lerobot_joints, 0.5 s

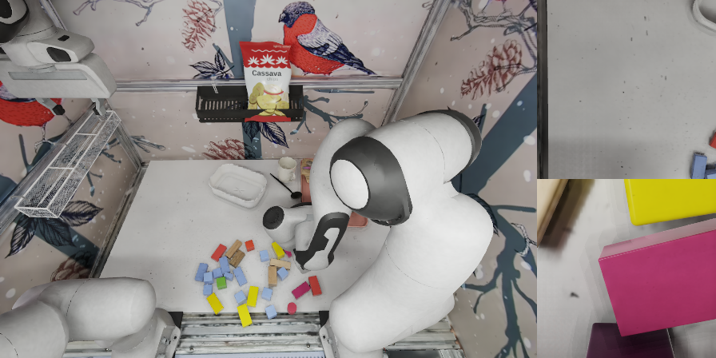R joints 18 9 9 -163 -63 154 29, 258 -173 43, 10 -36 -93, 97 26 0, 48. L joints 2 -34 4 -116 2 80 52, 339 353 578, -3 0 -100, -2 -100 0, 77. Camera -120 -58 881, 65 0 -76, -1 -100 0
{"right_j1.pos": 18.5, "right_j2.pos": 9.2, "right_j3.pos": 9.3, "right_j4.pos": -163.1, "right_j5.pos": -62.8, "right_j6.pos": 153.9, "right_j7.pos": 28.8, "right_grip.pos": 61, "left_j1.pos": 2.5, "left_j2.pos": -34.0, "left_j3.pos": 3.7, "left_j4.pos": -116.0, "left_j5.pos": 2.3, "left_j6.pos": 80.4, "left_j7.pos": 51.6, "left_grip.pos": 99}

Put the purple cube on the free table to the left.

{"right_j1.pos": 18.7, "right_j2.pos": 13.0, "right_j3.pos": 8.5, "right_j4.pos": -161.2, "right_j5.pos": -66.6, "right_j6.pos": 154.4, "right_j7.pos": 32.4, "right_grip.pos": 60, "left_j1.pos": 2.5, "left_j2.pos": -34.0, "left_j3.pos": 3.7, "left_j4.pos": -116.0, "left_j5.pos": 2.3, "left_j6.pos": 80.4, "left_j7.pos": 51.6, "left_grip.pos": 100}
